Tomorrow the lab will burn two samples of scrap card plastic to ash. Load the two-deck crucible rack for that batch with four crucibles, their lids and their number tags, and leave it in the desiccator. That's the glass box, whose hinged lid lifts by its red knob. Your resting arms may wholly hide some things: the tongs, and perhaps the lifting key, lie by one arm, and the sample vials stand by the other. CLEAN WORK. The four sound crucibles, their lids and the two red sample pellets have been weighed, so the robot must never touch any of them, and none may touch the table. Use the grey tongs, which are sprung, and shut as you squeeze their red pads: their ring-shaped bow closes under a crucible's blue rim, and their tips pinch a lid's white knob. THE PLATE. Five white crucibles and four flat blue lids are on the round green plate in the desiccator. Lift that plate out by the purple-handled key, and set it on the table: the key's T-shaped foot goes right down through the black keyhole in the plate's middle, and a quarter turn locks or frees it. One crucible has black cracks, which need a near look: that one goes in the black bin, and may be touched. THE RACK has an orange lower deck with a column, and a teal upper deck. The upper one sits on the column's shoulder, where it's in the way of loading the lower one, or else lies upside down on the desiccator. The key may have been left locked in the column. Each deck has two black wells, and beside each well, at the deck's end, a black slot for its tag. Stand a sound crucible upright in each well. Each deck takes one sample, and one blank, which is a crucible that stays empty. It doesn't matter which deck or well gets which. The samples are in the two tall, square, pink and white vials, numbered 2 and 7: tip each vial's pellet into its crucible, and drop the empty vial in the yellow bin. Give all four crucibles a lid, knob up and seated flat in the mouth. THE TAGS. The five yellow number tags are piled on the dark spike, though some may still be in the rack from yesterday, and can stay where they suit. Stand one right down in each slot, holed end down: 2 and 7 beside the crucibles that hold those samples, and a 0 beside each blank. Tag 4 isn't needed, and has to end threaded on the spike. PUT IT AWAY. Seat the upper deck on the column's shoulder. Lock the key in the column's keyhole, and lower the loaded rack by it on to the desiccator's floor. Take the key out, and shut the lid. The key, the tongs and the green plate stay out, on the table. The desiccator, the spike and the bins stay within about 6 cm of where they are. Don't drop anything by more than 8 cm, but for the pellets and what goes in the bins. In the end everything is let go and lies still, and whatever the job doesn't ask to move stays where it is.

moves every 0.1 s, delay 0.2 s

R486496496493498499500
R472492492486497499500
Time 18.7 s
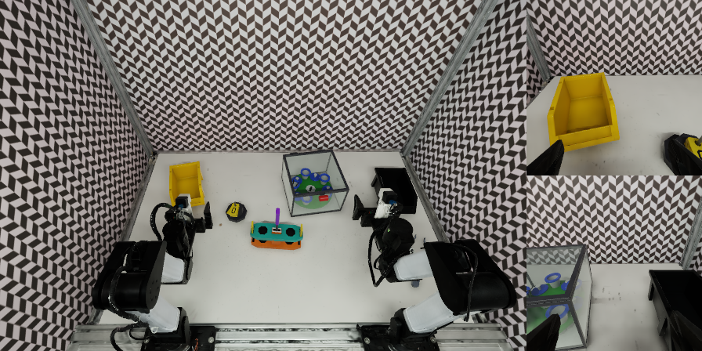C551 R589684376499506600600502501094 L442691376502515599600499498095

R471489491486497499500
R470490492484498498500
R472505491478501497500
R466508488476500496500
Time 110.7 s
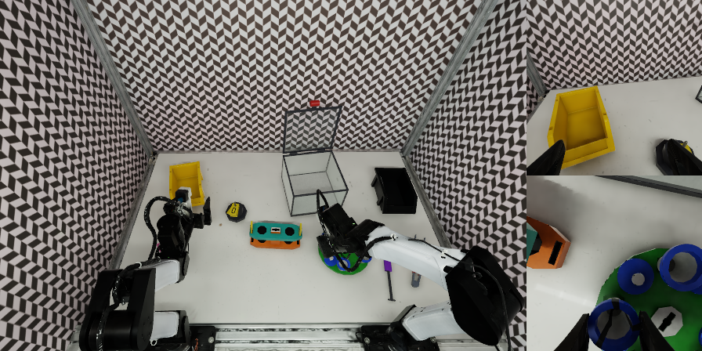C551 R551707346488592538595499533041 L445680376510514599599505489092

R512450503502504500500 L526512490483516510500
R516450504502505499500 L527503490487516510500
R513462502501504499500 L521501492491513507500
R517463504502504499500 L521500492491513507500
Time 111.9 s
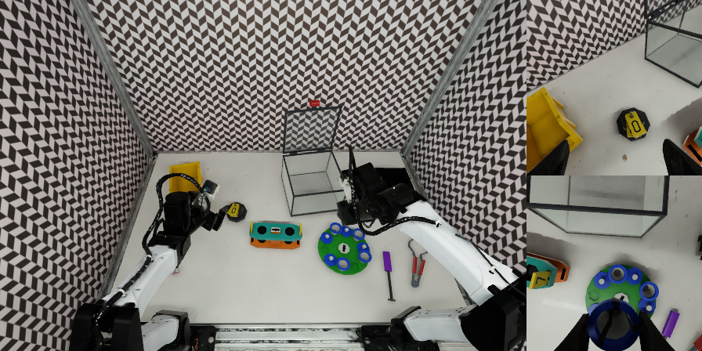C551 R564675356493589545598498518041 L464679370538545581585519450085

R525482519505502500500 L521503490492512507500
R531483524505504500500 L527503490491515508500
R524485520505503500500 L522502491493512506500
R521486523506502501500 L520502491492512507500
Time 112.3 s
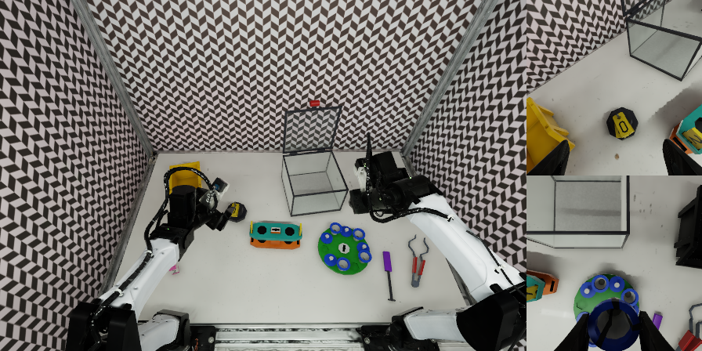C551 R573670361496587549599498512041 L470678369543551574577521440085

R523487526508502501500 L521503490491512507500
R528488531509503501500 L526502490491514508500
R523487527508502500500 L519502491493511506500
R521489528509502500500 L518505489492511507495
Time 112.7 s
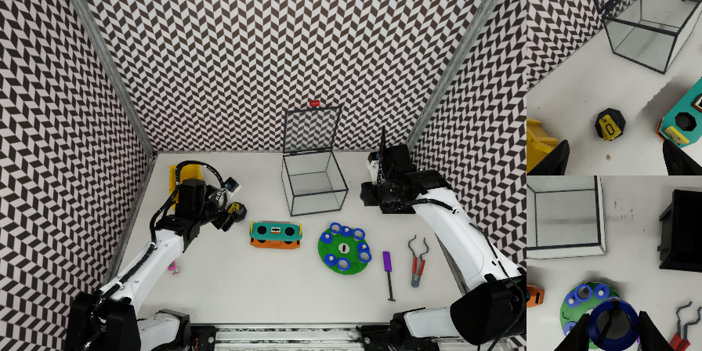C551 R582670367500587550600497505041 L477677367548559566568522431085

R523491530510502501500 L520505489491512508495
R529494533510503501500 L526504489491514509500
R524493527509503500500 L519503491493511507500
R522497527509502500500 L516505489492511507500
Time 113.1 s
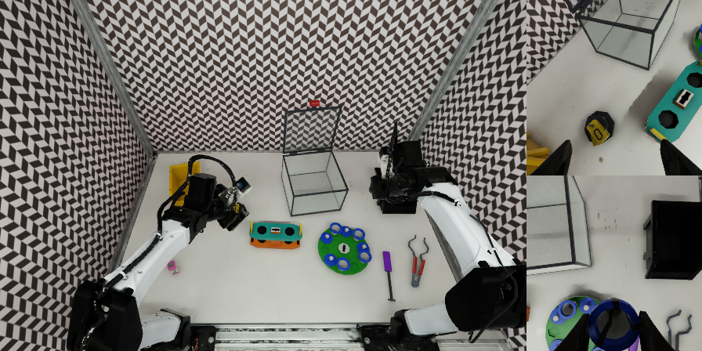C551 R591671374503585553600497499041 L484677365550566556559522422080

R523498529509502500500 L516506489491511508500
R528503533509503500500 L522505489491514509500
R524503526507503500500 L517505489493511507500
R522504526508503499500 L515507488492511507500
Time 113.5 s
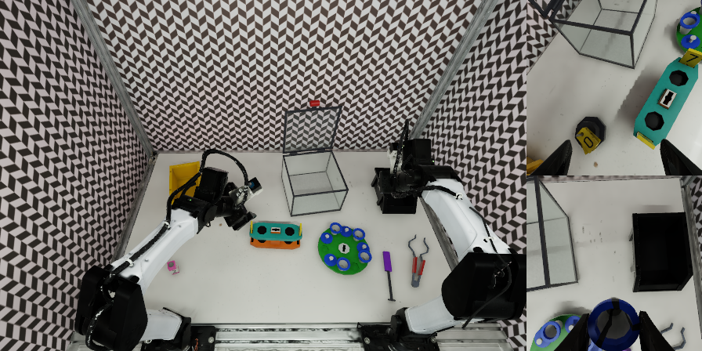C551 R600674381505582556600498494041 L490678364552572546548521415080

R522505527509503499500 L516507487491511508500
R527511530510504499500 L521506488491514509500
R523511523507503500500 L516506489492511507500
R522514522507503500500 L513508488492511508500
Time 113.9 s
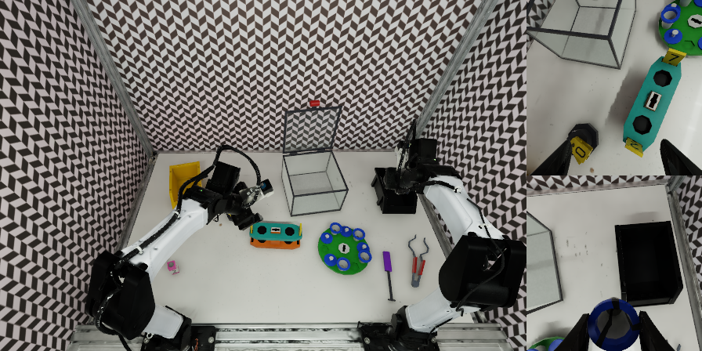C551 R608678387509580559599498488041 L496678362552577536537518409080

R521514524508503499500 L514509487491512509500
R524519527509504499500 L519509487490514509500
R519516521507503499500 L513508488492511508500
R515517518507504500500 L509510487491510508500
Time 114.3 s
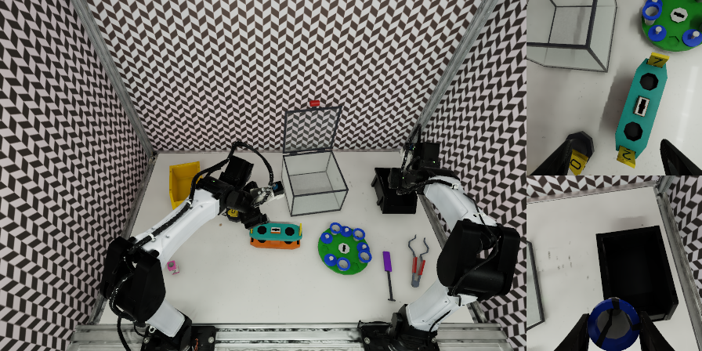C551 R616685393512578561598499482041 L502679361550582526525515404080

R511515516508503500500 L507510487491510508500
R511516515508504499500 L509509489492510507500
R511517513507504500500 L508510488492510507500
R510513512507504500500 L506510487492508506500
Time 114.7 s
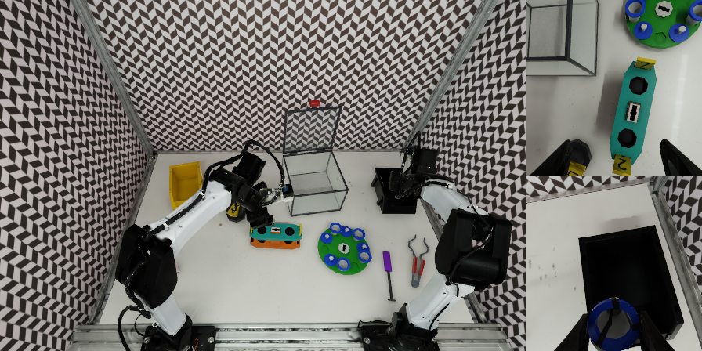C551 R620693396514577563598499479041 L507681360547586517515512402080

R509505511507504500500 L504507489493507505500
R507499510507503499500 L503509489493507505500
R506495508506502499500 L503510490493508506500
R505495506504502499500 L504511490493508506500
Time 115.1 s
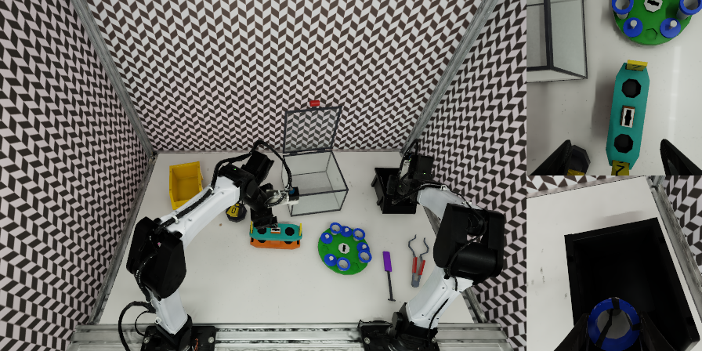C551 R621700398515575564597500477041 L509683358544589511508509401080

R504496504503502500500 L504511490492509506500
R504497503 L503511489492509506500
R504497503 L501508490493507505500
R504498503502501499519 L501508488493506504500
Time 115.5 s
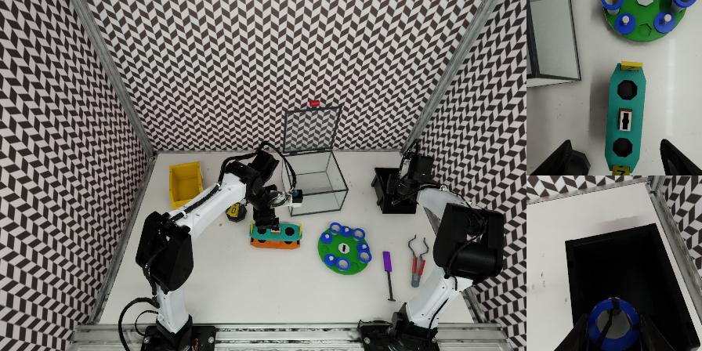C551 R622699399516574566597500477041 L511685358541591506501506400080

R503499502501501499519 L500507488494505504500
R502500501501500500513 L500506490494504503500
L500505491495503503500
L499504492495503503500
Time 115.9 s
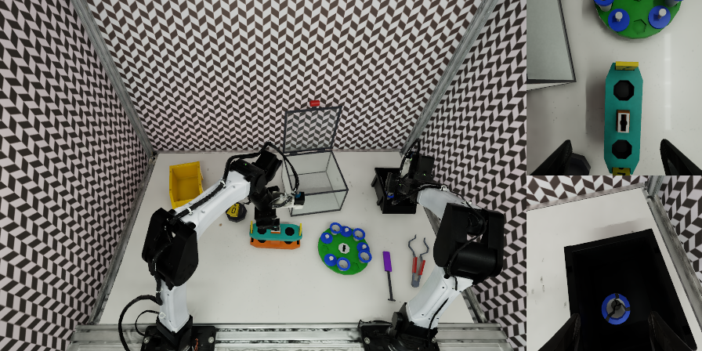C551 R623698400517572567597500476058 L511686358539592502497503400080

R499501499 L499504492495502502500
R498502499 L500504492495502502500
R498501499 L499504492496502502500
R498501499 L500502494497501501500
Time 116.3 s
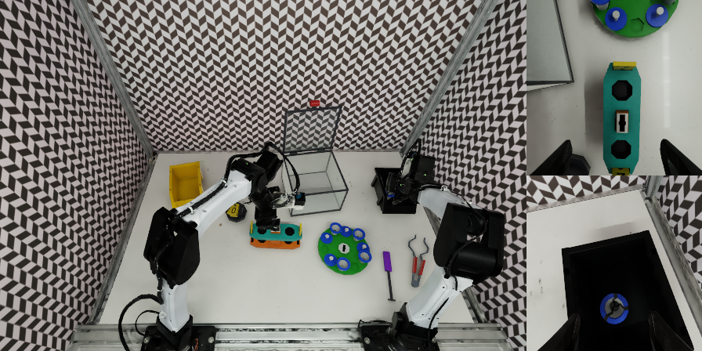C551 R623698400517572568597500475059 L511686357538593500495502400080

L501500497
hold
hold
hold
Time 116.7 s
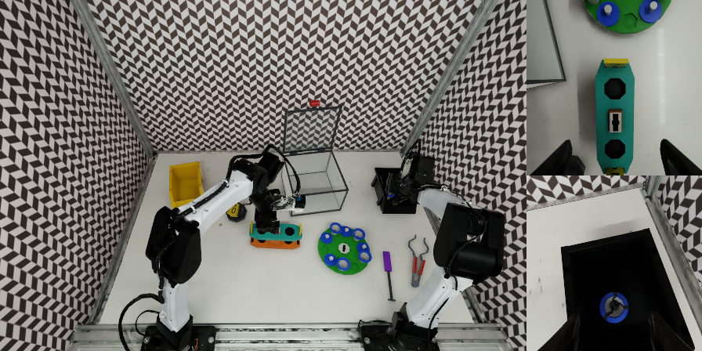C551 R623698400517572567597500475059 L511687355536593497494499400080

hold
hold
L500512501
L500523501
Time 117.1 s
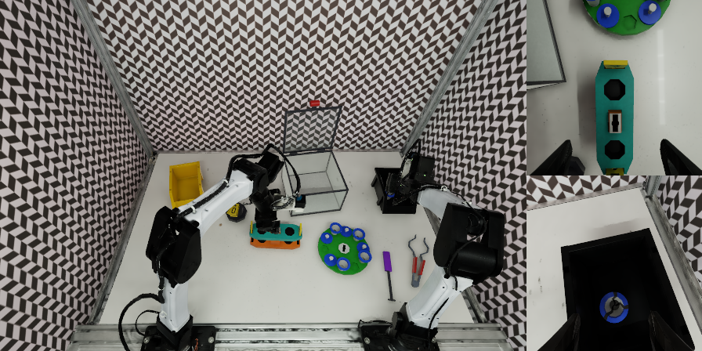C551 R623698400517572567597500475059 L511687355536593497494499400080

L500533501
L500535501
L501525503
L502521504
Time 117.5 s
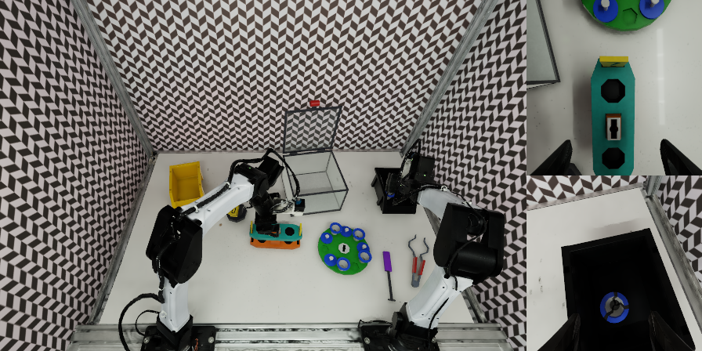C551 R623698400517572567597500475059 L511693355536593496494498400080

L501518504
L500518502
L499515501
L499513501
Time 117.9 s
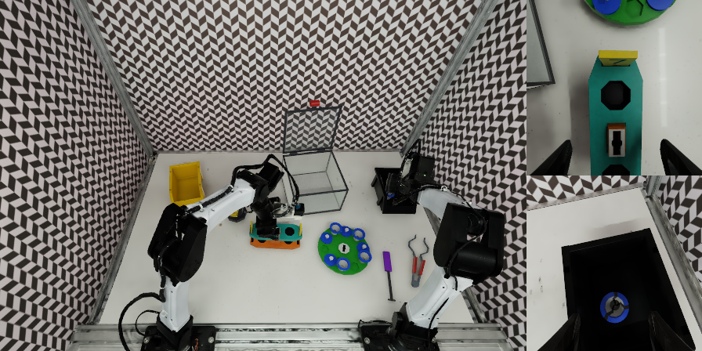C551 R623698400517572567597500475059 L512699355536593496494499400080

L499513500
L498515499
L498516499
L498516499
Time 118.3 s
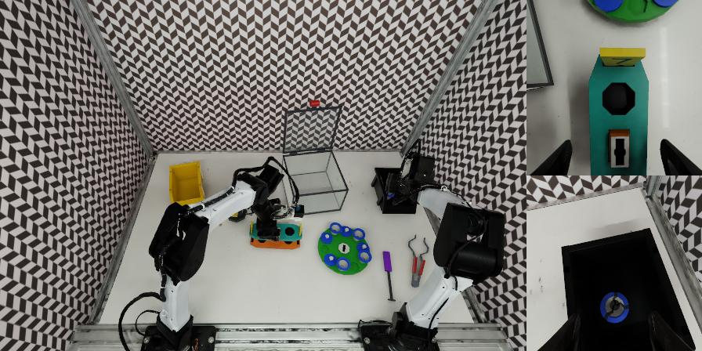C551 R623698400517572567597500475059 L512701356537593497494499400080

L498512500
L498509499
L498507499
L498506499
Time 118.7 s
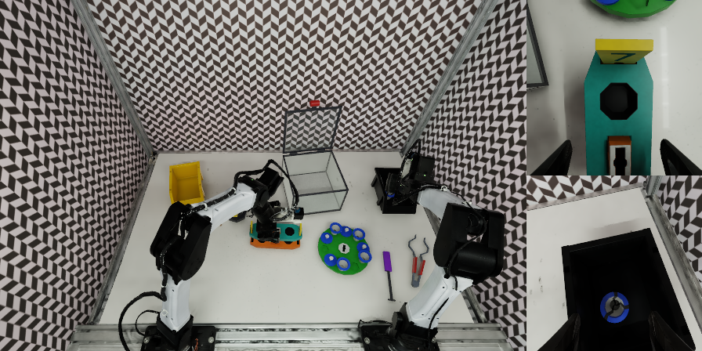C551 R623699400517572567597500475059 L512704356537593497494499400080

L497507498
L497507498
L497506498
L498503499
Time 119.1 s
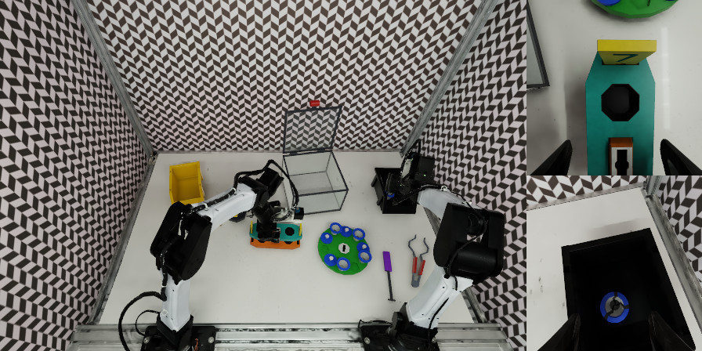C551 R623699400517572567597500475059 L512705356537593497494499400080

hold
hold
hold
hold
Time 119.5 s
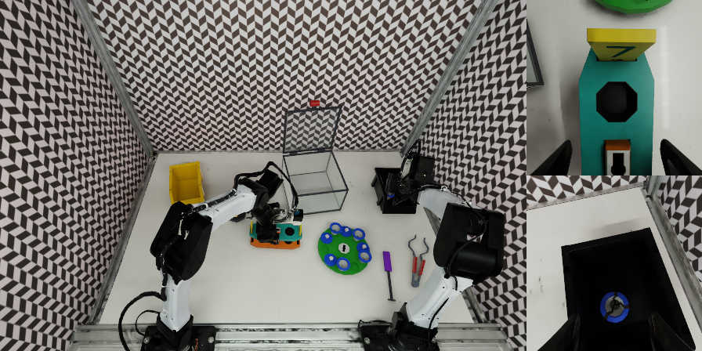C551 R623699400517572567597500475059 L512706355537593497494499400080

L500499500500500500469
L500499500500500500469
L500499500500500500483
L500499500500500500493
